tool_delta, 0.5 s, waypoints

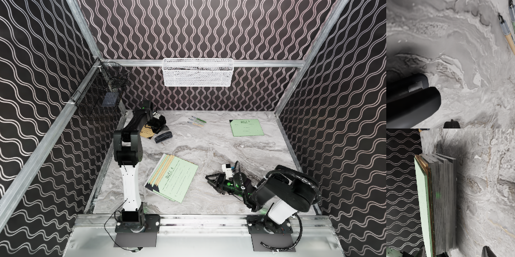R 86 815 312, -84 33 42, 30 95 -14, 47. L -159 789 632, 54 80 26, 73 -60 33, 0. Camera 879, 0 78 63, 100 0 0

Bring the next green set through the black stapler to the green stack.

R438476548513496500501 L500500500500500500500
